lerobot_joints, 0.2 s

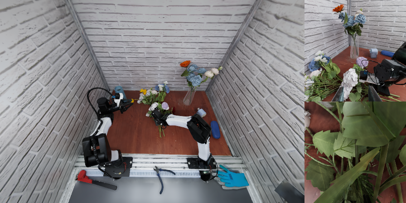R joints 49 115 74 -24 22 23, 346 -6 29, 53 3 -85, 31 -94 16, 9. L joints 15 78 46 30 80 1, 339 219 295, 41 -91 0, -91 -41 2, 29. Camera -131 64 894, 63 0 -78, 1 -100 1
{"right_j1.pos": 49.3, "right_j2.pos": 114.9, "right_j3.pos": 74.2, "right_j4.pos": -24.5, "right_j5.pos": 22.4, "right_j6.pos": 22.6, "right_grip.pos": 10, "left_j1.pos": 14.9, "left_j2.pos": 77.8, "left_j3.pos": 46.2, "left_j4.pos": 29.7, "left_j5.pos": 80.0, "left_j6.pos": 0.6, "left_grip.pos": 33}

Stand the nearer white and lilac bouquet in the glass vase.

{"right_j1.pos": 49.3, "right_j2.pos": 114.7, "right_j3.pos": 74.6, "right_j4.pos": -24.6, "right_j5.pos": 22.7, "right_j6.pos": 23.1, "right_grip.pos": 0, "left_j1.pos": 14.9, "left_j2.pos": 77.8, "left_j3.pos": 46.2, "left_j4.pos": 29.7, "left_j5.pos": 80.0, "left_j6.pos": 0.6, "left_grip.pos": 33}
